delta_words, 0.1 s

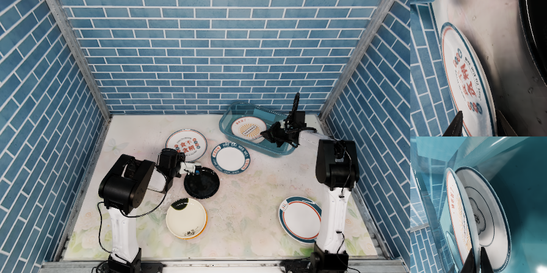R 282 823 702, -59 60 54, 45 80 -39, 5. L -104 851 583, 24 52 82, -15 85 -50, 36. Camera 878, 0 77 64, 100 0 0

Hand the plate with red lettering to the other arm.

R right 2 down 2 near 4 tipnear 1 open 18 L left 1 away 1 tipaway 0 close 36
